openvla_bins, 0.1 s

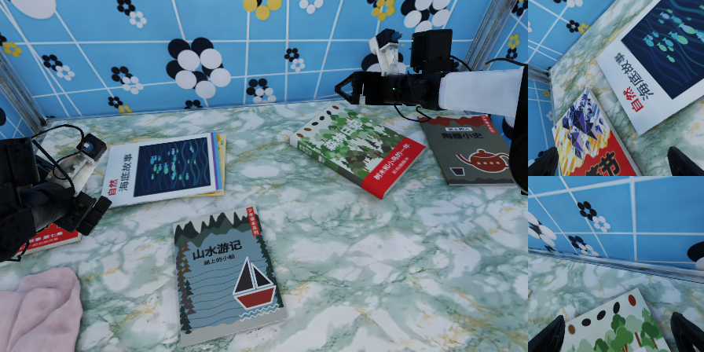R 209 -200 736, -54 -22 81, 84 -13 52, 93. L -335 21 578, -12 -18 98, 80 57 20, 93. Camera 542, -3 -65 -76

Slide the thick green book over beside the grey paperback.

125 127 134 124 123 126 255 126 127 128 124 124 135 255
